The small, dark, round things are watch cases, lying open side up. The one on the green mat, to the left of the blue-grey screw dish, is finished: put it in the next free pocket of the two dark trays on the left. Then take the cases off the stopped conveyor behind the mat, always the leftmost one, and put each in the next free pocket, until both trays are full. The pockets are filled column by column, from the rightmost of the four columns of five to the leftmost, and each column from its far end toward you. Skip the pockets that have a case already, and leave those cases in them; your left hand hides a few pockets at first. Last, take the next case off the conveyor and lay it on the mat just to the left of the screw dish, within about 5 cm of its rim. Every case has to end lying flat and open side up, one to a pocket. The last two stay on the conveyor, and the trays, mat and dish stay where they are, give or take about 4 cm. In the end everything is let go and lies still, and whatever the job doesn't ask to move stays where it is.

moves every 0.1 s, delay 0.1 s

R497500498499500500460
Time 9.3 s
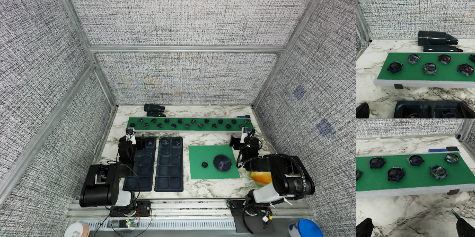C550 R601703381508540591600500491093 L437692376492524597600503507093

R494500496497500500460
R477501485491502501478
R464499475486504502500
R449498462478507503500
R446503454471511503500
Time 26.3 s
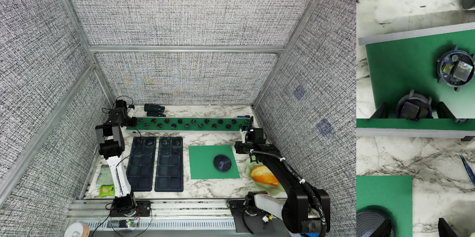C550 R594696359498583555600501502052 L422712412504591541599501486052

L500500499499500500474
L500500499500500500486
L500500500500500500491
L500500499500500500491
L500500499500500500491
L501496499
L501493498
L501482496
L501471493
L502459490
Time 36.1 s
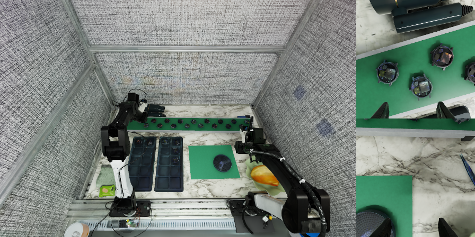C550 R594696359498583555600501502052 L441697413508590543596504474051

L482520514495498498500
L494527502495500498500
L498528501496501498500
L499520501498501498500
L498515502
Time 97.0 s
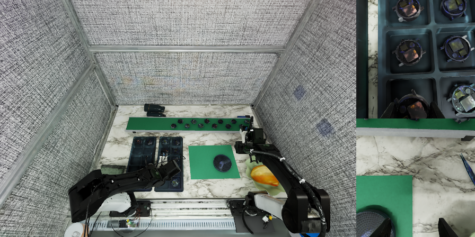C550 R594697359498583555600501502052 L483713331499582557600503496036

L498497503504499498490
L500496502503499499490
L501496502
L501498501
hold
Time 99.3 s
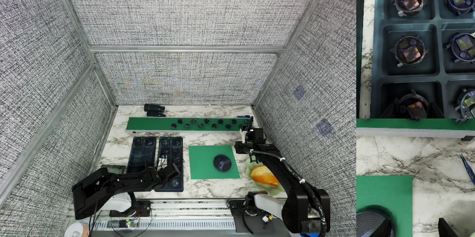C550 R594697359498583555600501502052 L483718331500580559600502498036

hold
hold
hold
L500500500500501500514
L500500500500501500508
hold
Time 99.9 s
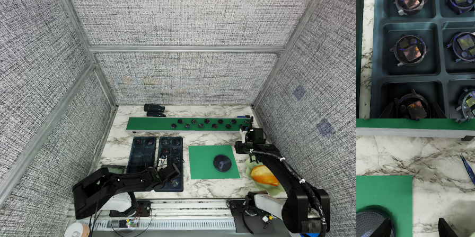C550 R594697359498583555600501502052 L483718331500580559600502498046

hold
hold
hold
hold
L501495500
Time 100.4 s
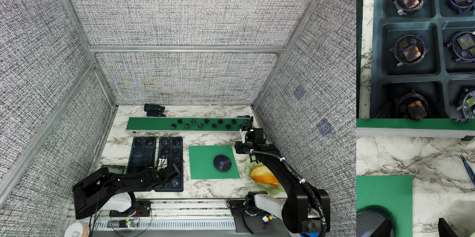C550 R594697359498583555600501502052 L483719331500580559600503497043

L501491500
L501479500
L501468500
L503458502
L501456502
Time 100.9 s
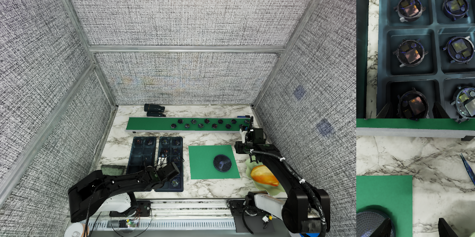C550 R594697359498583555600501502052 L484711332502579561600500497043

L499465514497504502508
L499474526495508504509
L504483548493515504505
L514489563491523503500
L522492576491529501500
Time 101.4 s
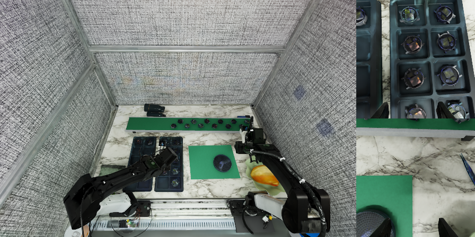C550 R594697359498583555600501502052 L481701345500583556600505493052

L530490583492534499500
L534486586494536497500
L534485587495536497500
L531487584494536498500
L526491578493535500500
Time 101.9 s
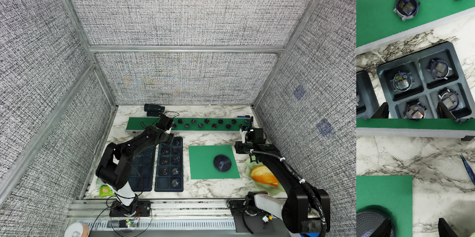C550 R594697359498583555600501502052 L488698383515587546592505461052

L522497565491532501500
L518502553490528502500
L513513530490521501500
L509521513491516500500
L505528497491510500500
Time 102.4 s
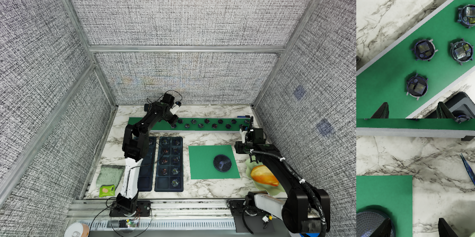C550 R594697359498583555600501502052 L494697408523589539578507438052

L505527497493506498500
L506518500496503497500
L506512502498502496500
L505509502498502496500
L505509502498502496500
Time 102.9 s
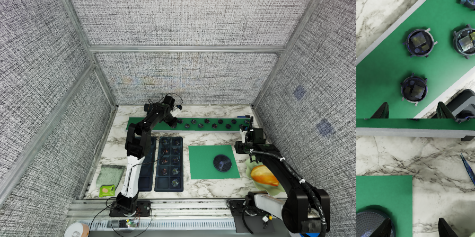C550 R594697359498583555600501502052 L494703408523592533574505433052

L505509501498501496500
L505509501497501496500
L505509501497501496500
L505509500497501496500
L504506501498501496500
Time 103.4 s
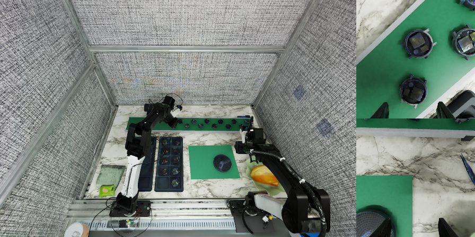C550 R594697359498583555600501502052 L494705407524592531574504433052

L502500502
L502496503
L501496503
L501496502
L501497502
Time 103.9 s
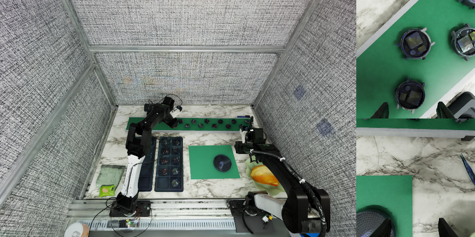C550 R594697359498583555600501502052 L495706407527592529574500432052

L501498501
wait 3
L500504501
L501508502
L501513503
L501519503
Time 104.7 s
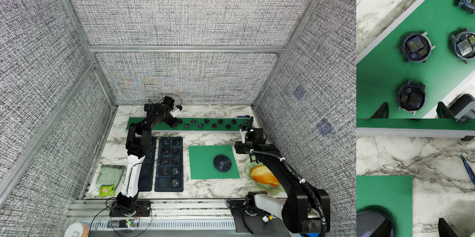C550 R594697359498583555600501502052 L495706409528591531573501432052

L500520501
L500520500
L499516498
L499514496
L498512495498499502500
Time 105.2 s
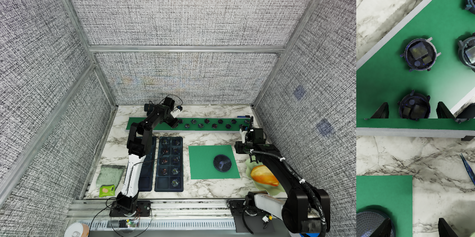C550 R594697359498583555600501502052 L496709411528590533573502432052

L498512494497499502500
L498512494497499502500
L498511494497500502500
L498511495497500502500
L498508496
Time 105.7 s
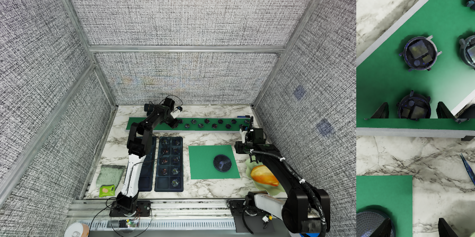C550 R594697359498583555600501502052 L496710410528591532573501432052

L499505497
L499502498
hold
hold
hold
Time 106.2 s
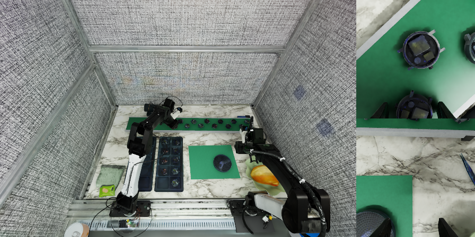C550 R594697359498583555600501502052 L495712410527591531574501432052

L500500499500500500474
L500500499500500500474
L500499499500500500486
L500499500500500500491
L500499500500500500491
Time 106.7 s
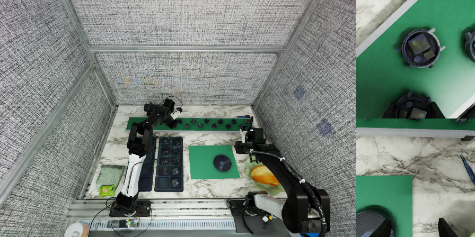C550 R594697359498583555600501502052 L495712409526592530574501432036

L500499500500500500491
L500495499
L499491498
L498479496
L497467494
L496456489
L497446487
L496448473504500498490
L495451461506500497490
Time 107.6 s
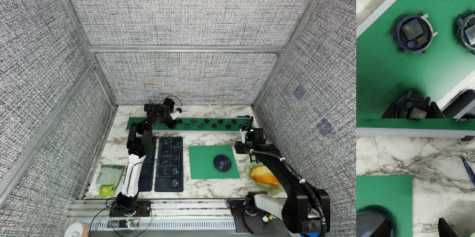C550 R594697359498583555600501502052 L494709405524594525574499432036

L493463439506500497490
L495474430508500497490
L497481426509500497490
L498482428510500496490
L497481432511499495490
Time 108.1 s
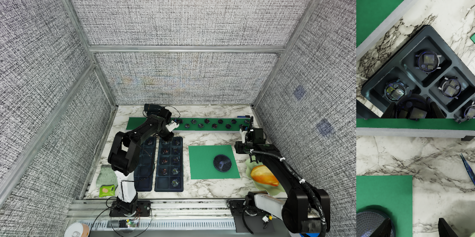C550 R594697359498583555600501502052 L488704373523595521572498431036

L496483432510498495490
L495485430509498495490
L495488427508498496490
L494491426507497496490
L492494424505496496490
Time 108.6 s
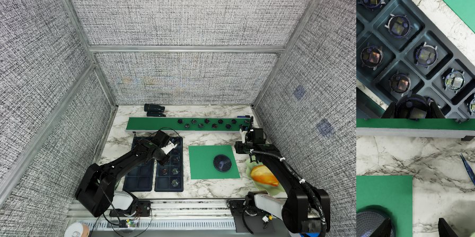C550 R594697359498583555600501502052 L486702335527593527569501428036

L490499435503495497490
L489504445501494499490
L490514468500492500490
L492521484500492500490
L493524498501492500490
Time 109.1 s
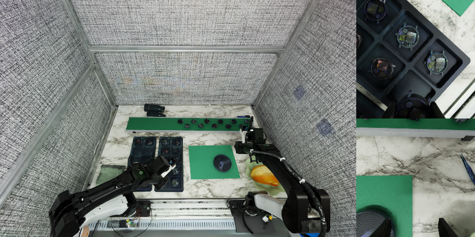C550 R594697359498583555600501502052 L483706312527593526568501427036

L500521505503494497490
L506510508505496495490
L509503509505498494490
L510496509505498494490
L509495508505499495490
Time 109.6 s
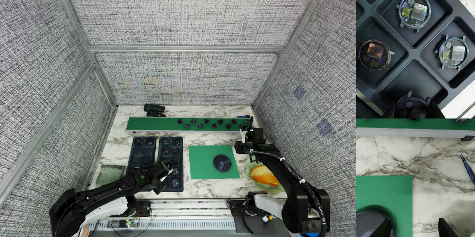C550 R594697359498583555600501502052 L481714311524593527571502430036

L506495507504499496490
L505496506504499497490
L504496505503499497490
L504496505503499497490
L504496504503499497490
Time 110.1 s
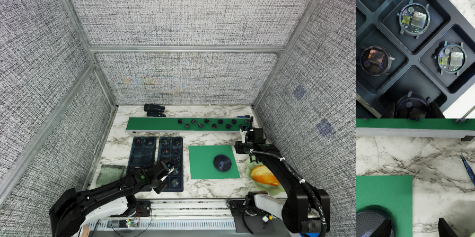C550 R594697359498583555600501502052 L482713312526592529572502430036

L503496503502499498490
L502497502
L501498501
hold
hold
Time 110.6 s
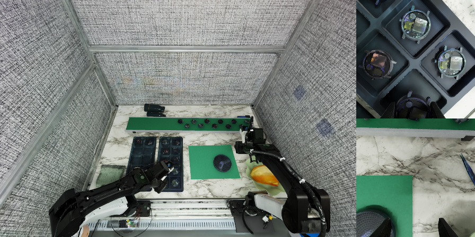C550 R594697359498583555600501502052 L482713313527591531572502431036

L501503500
L500508500
L500514500
L499518500
L499516500
L501512501
L502507502
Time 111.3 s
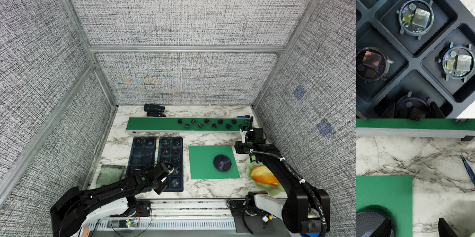C550 R594697359498583555600501502052 L482718313527591530572502431036

L501504501
L500503501
L499503500
L498504499
L498504499
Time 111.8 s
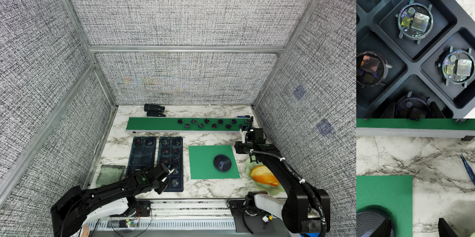C550 R594697359498583555600501502052 L483718314528591531572501431036

L498503499
L499502499
hold
hold
L500500500500500500514
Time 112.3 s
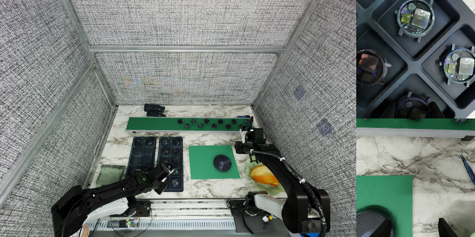C550 R594697359498583555600501502052 L483719313527591531572502431036

L500500500500500500507
L500500500
hold
hold
hold
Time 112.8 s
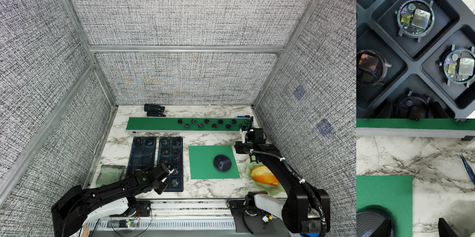C550 R594697359498583555600501502052 L483719313527591531572501431043

hold
R498500502500499500500 L499497499
R495500503500498500500 L499493499
R481500513501493500500 L499482499
R467499524502489500500 L500471500
R450497539504484501500 L501460501
R440492550507481501500 L500455501
R434490557509479502500 L488459501501496500509
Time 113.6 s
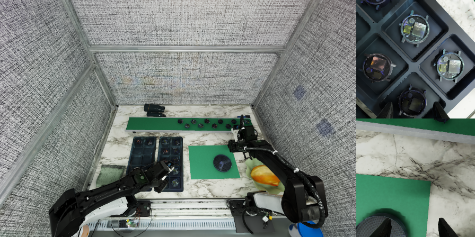C550 R583699364491585552599501516052 L484711314529590532572501431043

R431490558510478503500 L478463502501491499509
R429490558510477503500 L462464508504483498506
R427491557509476503500 L452462513506477496500
R426491556508475504500 L445459516509473496500
R426492555507474504500 L442458517510472496500
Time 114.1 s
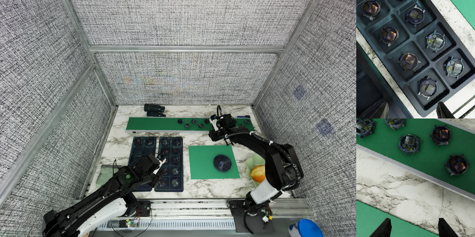C550 R553699388472581552589501546052 L472694320527585546587500450052

R426494552507473504500 L443458516511473497500
R425496549506473504500 L444458516512473498500
R425499544504472504500 L448458514512476498500
R427502541502472503500 L451456515514477498500
R437508533500475502500 L453454517515478499500
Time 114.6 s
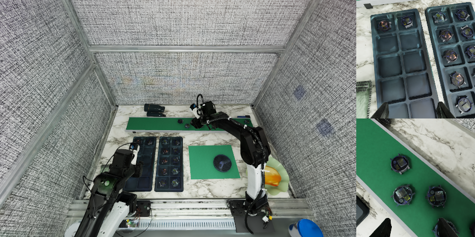C550 R523696412452573548570500571052 L446679328502575567600502495052

R447513524498478501500 L455452519517479500500
R465523510496484499500 L455448523518479501500
R478530502495488499500 L454446526519478502500
R489535494494492498500 L459450525518481503500
R493533496495495499500 L463453523518483504500
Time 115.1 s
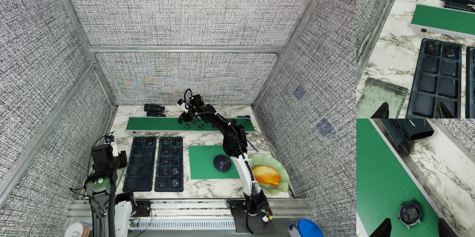C550 R509700421443572540557499582052 L429667334479565573597502526052

R494524497497496499500 L474462516515487504500
R494517498498497500500 L482468512512490503500
R494510499499497501500 L489474507509494503500
R494508499 L493477505508496502500
R494507499 L495480504507498502500
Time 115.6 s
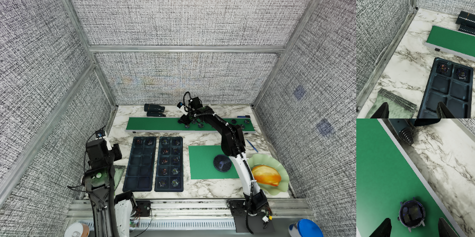C550 R509706421444574537556501583052 L421661338468558575592502538052

R494507499 L497482504506498501500
R494507499 L497482504506498501500
R494507499 L497482503506498501500
R495507499 L498485503506499501500
R496504500 L499491502504500501500
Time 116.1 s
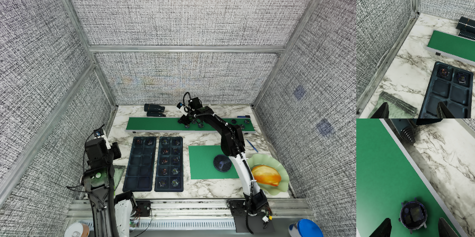C550 R508708420443574535555502584052 L420657339466554577592501540052

R497499501 L499496501
R499497501 L500498500
R500497501
hold
hold
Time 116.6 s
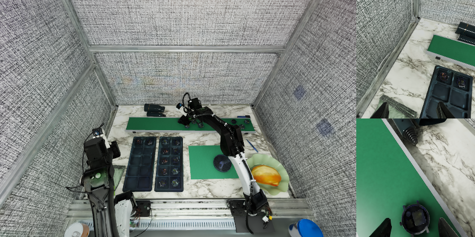C550 R507708421442573535554502584052 L420656339465553577592501540052

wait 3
R500504500
R499508501
R498513502
R497518503
R497521502
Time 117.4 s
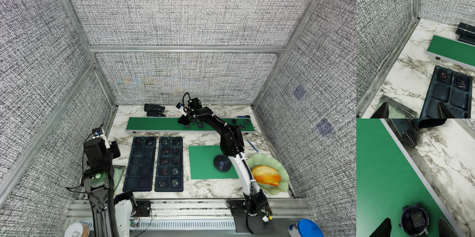C550 R507708421441572536554501584052 L420656339465553578592501540052

R497521501
R498514501
R498508501
R499505501
R499505501
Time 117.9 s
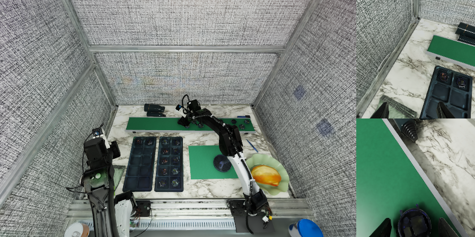C550 R506712421442573535553502585052 L420656339465553578592501540052

R500505501
R500506500
R500505500
R500504501
R500502501
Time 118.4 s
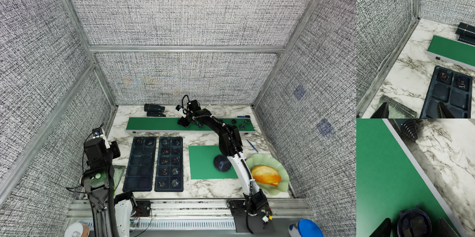C550 R506713421442573535553502585052 L420656339465553578592501540052

hold
hold
hold
hold
hold
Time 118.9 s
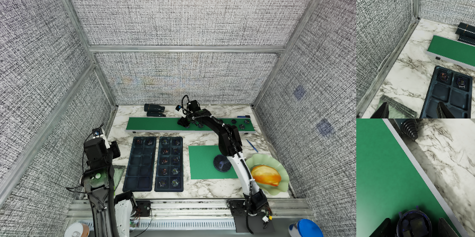C550 R506713422442573535553502585052 L420656339465553578592501540052

hold
R501501499500501499474
R501501499500501499474
R501501499500500499486
R501501499500500500491
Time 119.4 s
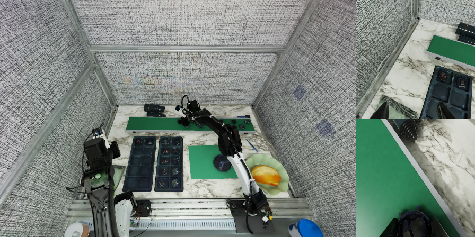C550 R506713422442573536554502584036 L420656339465553578592501540052

R501501499500500500491
R501501499500500500491
R501497499
R502493498
R504482495
R505470493
R505459489
R504448486
R491449476501502500490
R478454467502503501490
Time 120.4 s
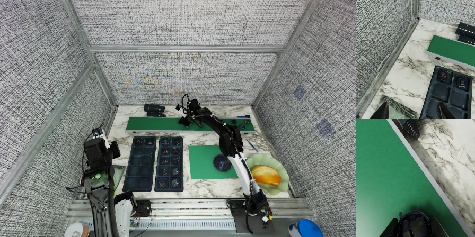C550 R507708419444575534555503584036 L420656339465553578592501540052

R459468450501504500490
R445478441502505500490
R439482440503508501490
R440481443504510502490
R443476449505513503490
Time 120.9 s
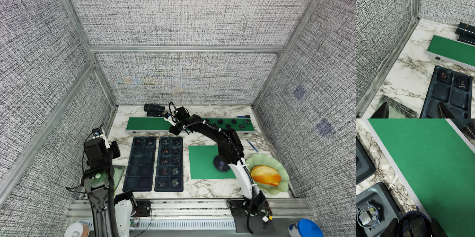C550 R485708391449580531555503583036 L420656339465553578592501540052

R445473452505514503490
R447473453504515503490
R447474453504514503490
R455484463503513503490
R467503472501513500490
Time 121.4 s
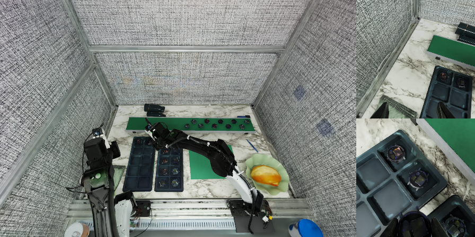C550 R462702368449577538561502579036 L420656339465553578592501540052

R486525488498511496490
R497533502499510495490
R504530511500508497490
R502523513501506499490
R499512512502504501490
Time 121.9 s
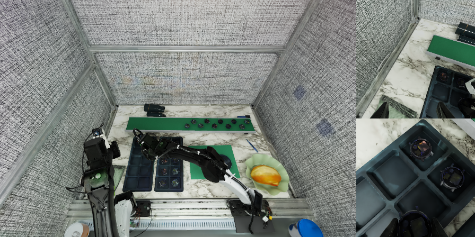C550 R454711360454579540566501575036 L420656339465553578592501540052

R498507511502503501490
R500504511502502501490
R500500510502502501490
R500496510503502502490
R500496510503502502490
